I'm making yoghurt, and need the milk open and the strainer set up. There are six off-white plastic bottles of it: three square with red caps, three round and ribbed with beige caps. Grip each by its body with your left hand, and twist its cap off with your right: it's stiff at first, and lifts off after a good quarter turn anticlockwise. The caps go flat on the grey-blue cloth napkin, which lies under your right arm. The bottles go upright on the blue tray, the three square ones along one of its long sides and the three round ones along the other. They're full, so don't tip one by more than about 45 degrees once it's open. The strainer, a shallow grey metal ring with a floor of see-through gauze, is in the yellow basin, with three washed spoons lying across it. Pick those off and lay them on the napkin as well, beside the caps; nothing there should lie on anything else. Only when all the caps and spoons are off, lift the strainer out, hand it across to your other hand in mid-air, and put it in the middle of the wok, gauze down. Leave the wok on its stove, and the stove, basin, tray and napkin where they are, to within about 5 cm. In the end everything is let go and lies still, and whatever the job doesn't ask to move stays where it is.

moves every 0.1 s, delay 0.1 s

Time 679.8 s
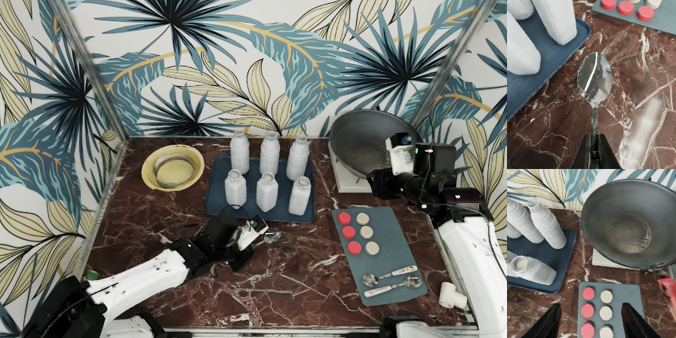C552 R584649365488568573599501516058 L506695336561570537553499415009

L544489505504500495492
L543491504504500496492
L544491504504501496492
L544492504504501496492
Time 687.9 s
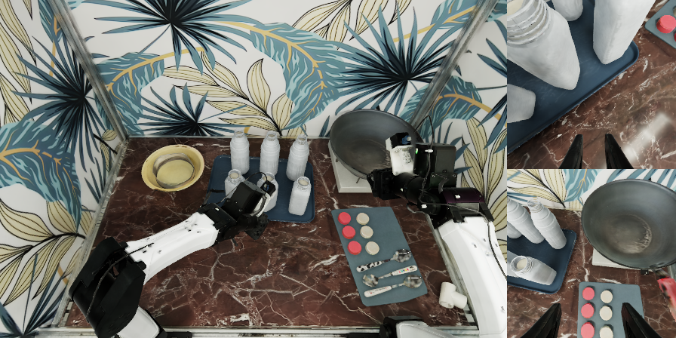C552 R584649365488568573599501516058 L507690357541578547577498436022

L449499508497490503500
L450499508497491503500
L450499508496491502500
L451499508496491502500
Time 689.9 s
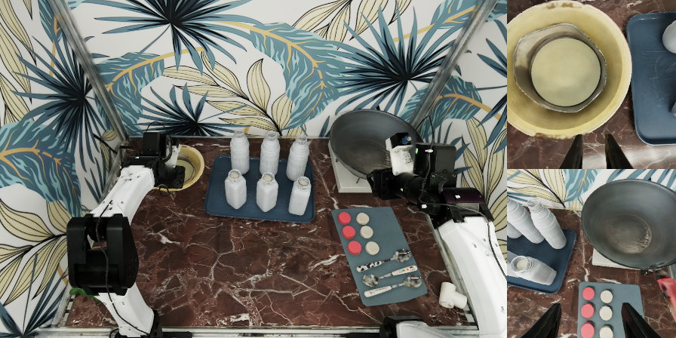C552 R584649365488568573599501516058 L439689391508587549599498488022

L459504515495488501500
L459504515495488501500
L470504507495491501500
L471505506495491501500
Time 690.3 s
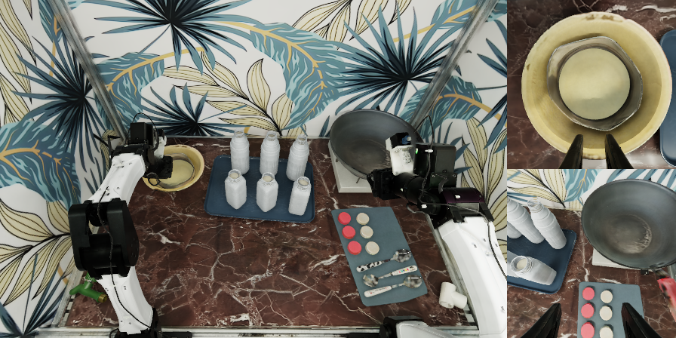C552 R584649365488568573599501516058 L428689399503588548600498497022

L474505504495491500500
L473505507495490500500
L477505502496491500500
L481507500496492501500
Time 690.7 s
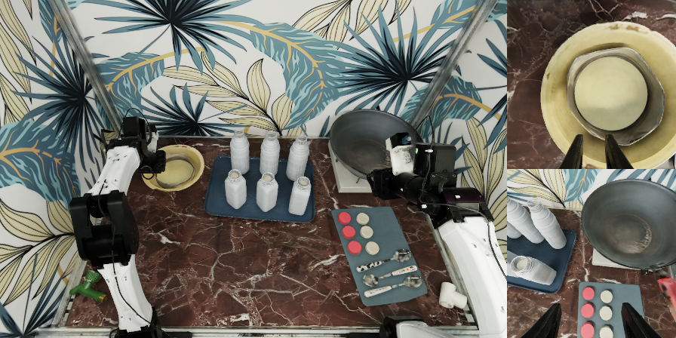C552 R584649365488568573599501516058 L421690403501588547600498502022

L484507499496493501500
L484506502497493501500
L483506501497493501500
L483506499497493501500
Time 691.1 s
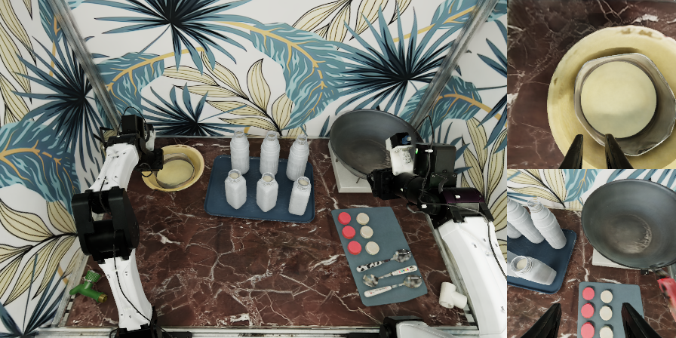C552 R584649365488568573599501516058 L419692406499589546600498504022

L484505499497493501500
L485505499497494501500
L485505499497494500500
L487504496497494500500
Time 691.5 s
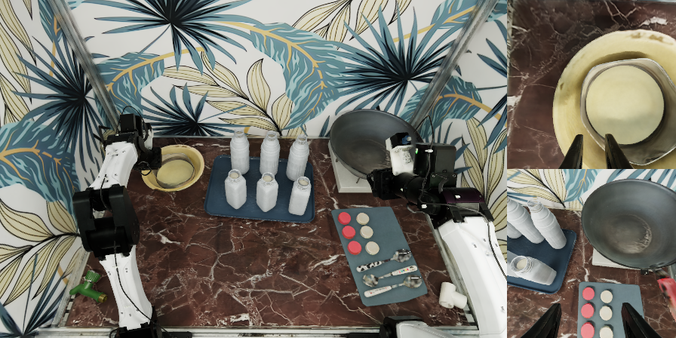C552 R584649365488568573599501516058 L417693407498589545600499506022

L489504495497495500500
L491503493497495501500
L492502494498495501500
L492502494498495501500
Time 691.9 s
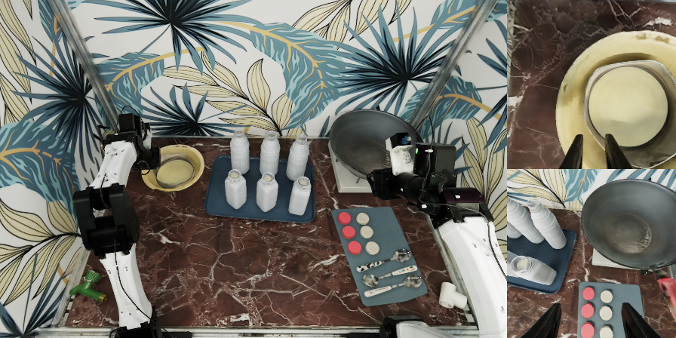C552 R584649365488568573599501516058 L416693408498590545600499507022

L492502494498495500500
L493502494498496500500
L494502495498497500500
L496501496
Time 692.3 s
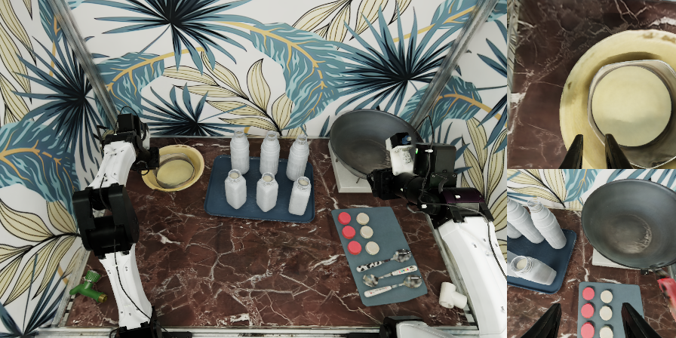C552 R584649365488568573599501516058 L414694407496590544599499511022

L499501498
hold
hold
hold
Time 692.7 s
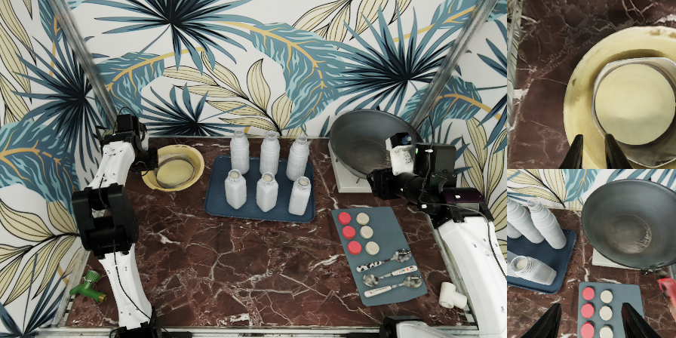C552 R584649365488568573599501516058 L414694406496590542599499512022

L500507504
L498515507501501500500
L497523511
L497528513
L497528512502501501500
L498520509
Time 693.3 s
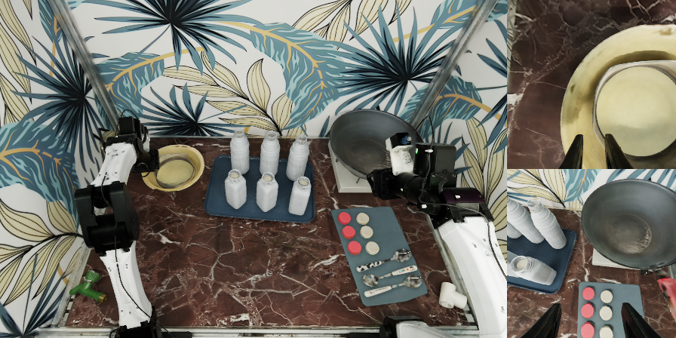C552 R584649365488568573599501516058 L413699408496591542599499512022

L498515509
L498512510503501501500
L499513509
L499515507
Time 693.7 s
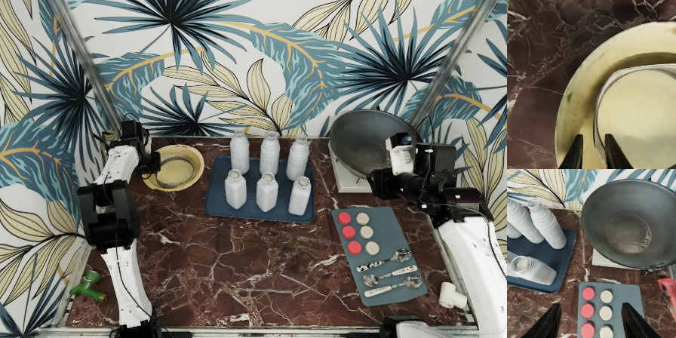C552 R584649365488568573599501516058 L413703410496590543599499512022

L499515506
L499514506
L500515506
L500512505
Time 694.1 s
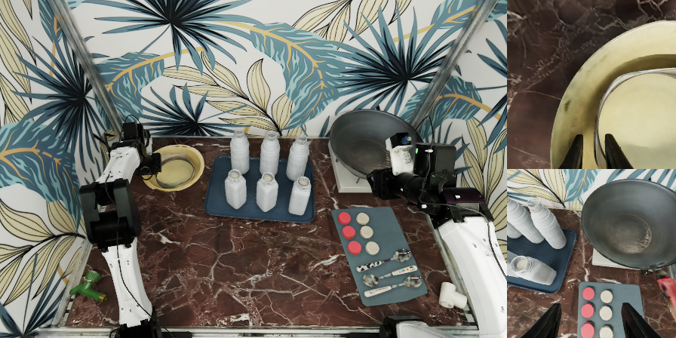C552 R584649365488568573599501516058 L412706412496590544599499512022

L500509504
L500509502
L500508502
L500508502
L500508502
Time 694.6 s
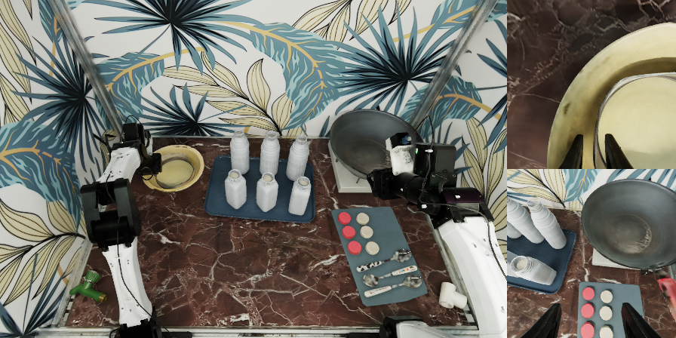C552 R584649365488568573599501516058 L412707412495590544599499512022

L500507501
L501506500
L501504499
L501503498
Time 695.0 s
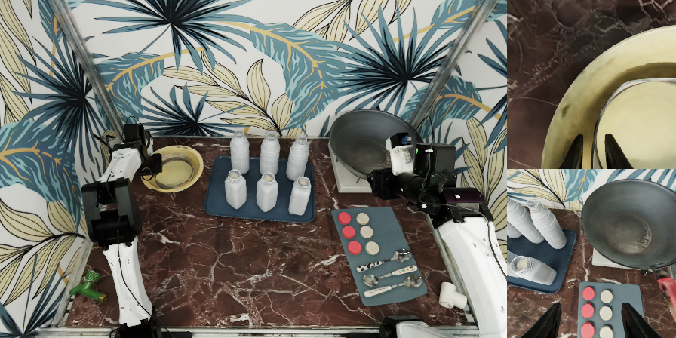C552 R584649365488568573599501516058 L412708413495589545599499512022

L501502498
L501502498
L501501498
L501501498
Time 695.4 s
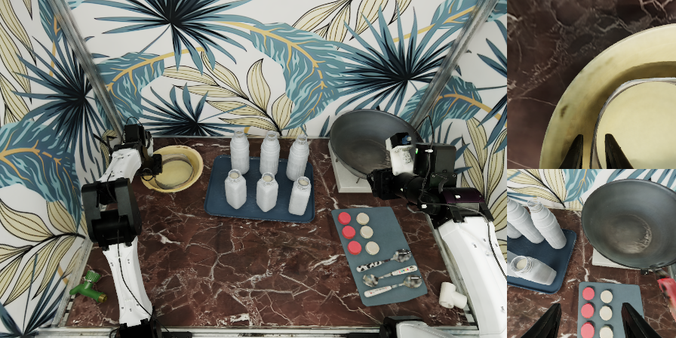C552 R584649365488568573599501516058 L412708413495589545599499512022

L501501498
hold
hold
hold
